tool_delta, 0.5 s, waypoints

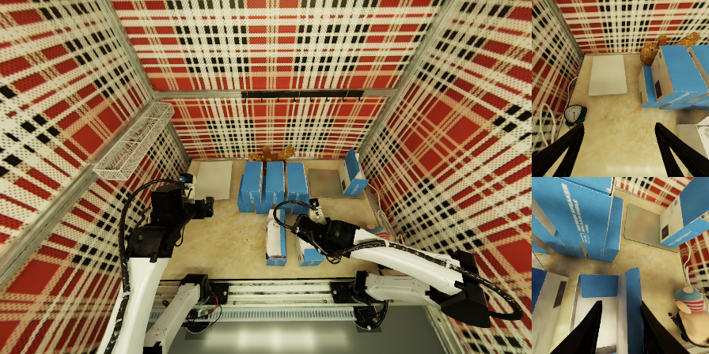R 202 624 271, 18 71 68, 96 -28 3, 48. L -249 513 311, 0 62 79, 100 0 0, 92. Camera 799, 0 77 63, 100 1 0

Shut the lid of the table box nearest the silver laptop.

R490476493525497521492 L500500500500500500501
